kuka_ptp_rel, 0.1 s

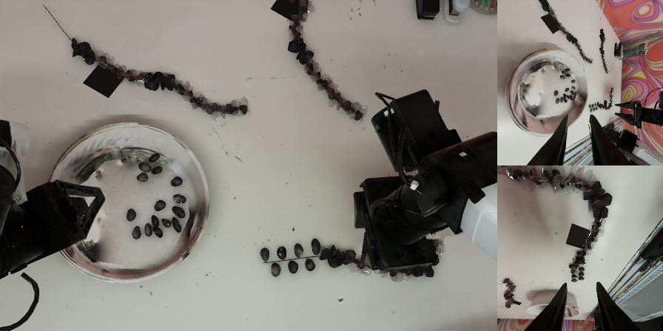R joints 21 74 51 -65 -10 103, 182 -206 88, -3 18 -98, -99 -12 1, 39. L joints -36 50 35 -27 7 -57, 219 123 154, 54 -53 -65, 10 -73 68, 27. Camera 1 2 853, 34 -8 -94, -4 -100 7

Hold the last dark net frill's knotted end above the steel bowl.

R: GRIP(40.6)
L: GRIP(28.3)
